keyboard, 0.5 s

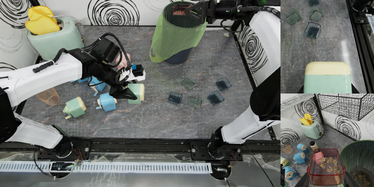R 179 362 542, -83 31 46, 55 29 79, 54. L -23 558 324, 71 70 -12, -8 -8 -99, 54. Camera 703, 0 87 49, 100 0 0

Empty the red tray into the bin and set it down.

R> d19 f2 w45 k5 e6 j1 x4 L> d1 f42 s32 i1 q5 j4 x14
